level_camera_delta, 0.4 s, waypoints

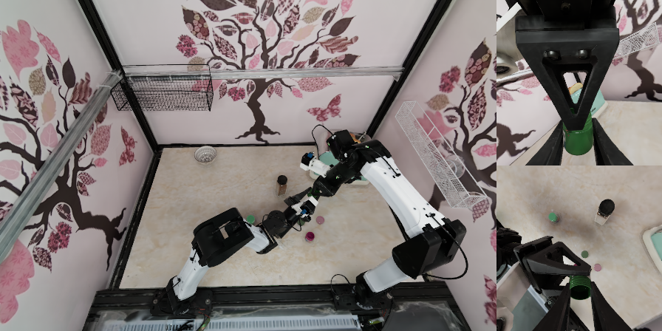R 227 646 420, -36 93 11, 63 15 77, 28. L 220 674 423, 73 -25 64, 68 38 -63, 33. Camera 890, -1 77 64, 100 1 0

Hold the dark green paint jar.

R499499501500500500494 L501499499500501500488
